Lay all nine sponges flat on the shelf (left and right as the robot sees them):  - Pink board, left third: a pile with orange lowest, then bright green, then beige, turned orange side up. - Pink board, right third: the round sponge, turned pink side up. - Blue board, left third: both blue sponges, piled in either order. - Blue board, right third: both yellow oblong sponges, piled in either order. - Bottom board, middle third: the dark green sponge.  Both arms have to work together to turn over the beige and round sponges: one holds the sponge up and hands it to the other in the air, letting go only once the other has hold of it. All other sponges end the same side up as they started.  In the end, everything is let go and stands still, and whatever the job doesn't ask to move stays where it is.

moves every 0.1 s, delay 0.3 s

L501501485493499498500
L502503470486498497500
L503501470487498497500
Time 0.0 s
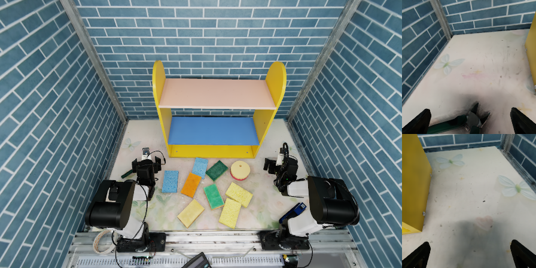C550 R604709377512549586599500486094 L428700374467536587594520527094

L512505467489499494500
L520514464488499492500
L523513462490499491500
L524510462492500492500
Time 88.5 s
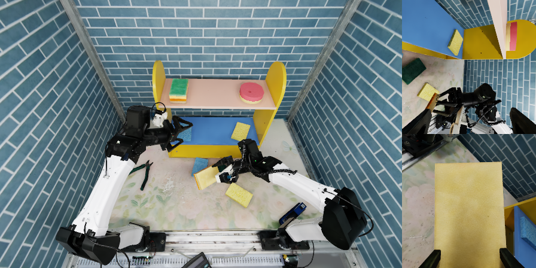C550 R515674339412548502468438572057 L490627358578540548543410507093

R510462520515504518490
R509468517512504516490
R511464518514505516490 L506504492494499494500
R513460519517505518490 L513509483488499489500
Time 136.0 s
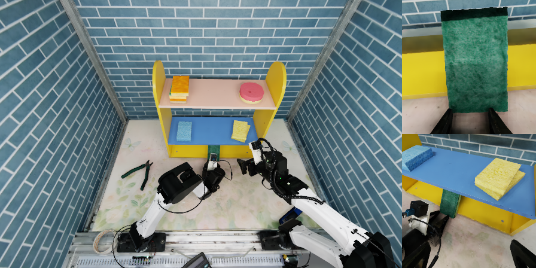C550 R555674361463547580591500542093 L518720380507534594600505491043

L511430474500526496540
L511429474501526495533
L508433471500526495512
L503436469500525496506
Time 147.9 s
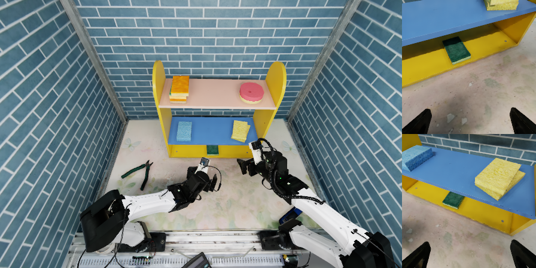C550 R555674361463547580591500542093 L509690351536550579591500459093

done
